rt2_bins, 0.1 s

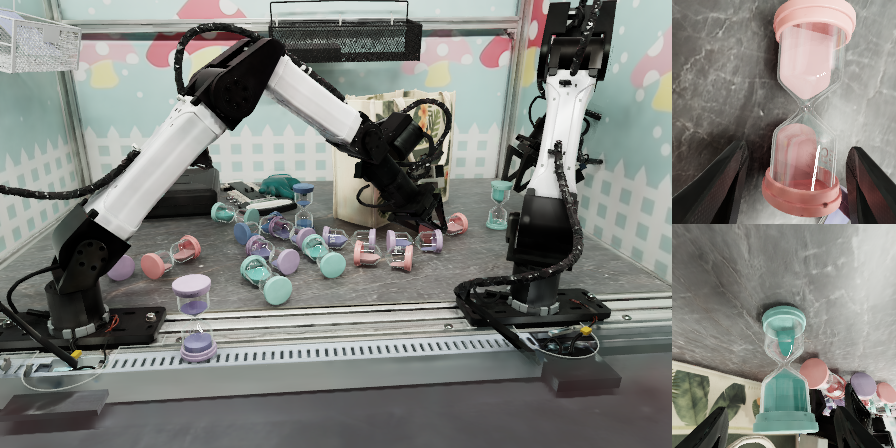R 346 -427 98, 3 50 -87, -100 9 1, 63. L 280 -237 28, 15 -64 -75, -82 -50 27, 56. Camera -560 28 346, 94 -9 -34, -9 -100 0

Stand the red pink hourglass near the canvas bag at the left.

0 128 128 128 128 128 128 78 128 128 128 128 128 128 211
